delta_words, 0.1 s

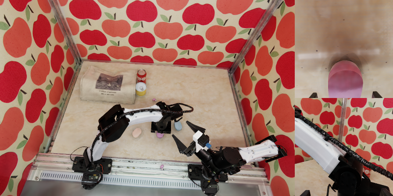R 153 650 263, -67 -13 73, 74 -13 66, 77. L 95 930 370, 3 100 0, 100 -3 -8, 58. Camera 974, 2 84 54, 100 -2 0

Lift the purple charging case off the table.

R open 1 L right 3 down 16 away 1 cw 3 tipleft 2 close 1
